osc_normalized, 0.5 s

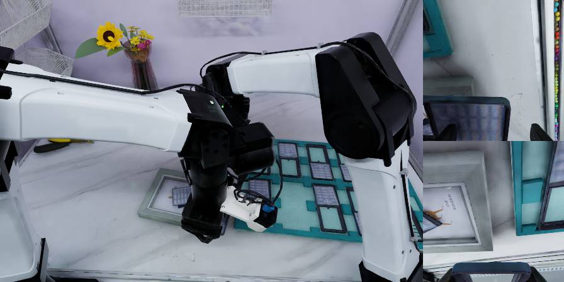R 219 -35 84, -37 9 -92, -25 -97 1, 53. L 121 -7 92, -1 1 -100, -97 24 1, 60. Camera -148 -32 558, 73 5 -68, 5 -100 -2

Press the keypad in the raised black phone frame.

[0.000, 0.002, 0.000, 0.006, 0.004, -0.006, 0.16, 0.003, -0.002, 0.005, -0.005, -0.008, 0.002, -0.26]
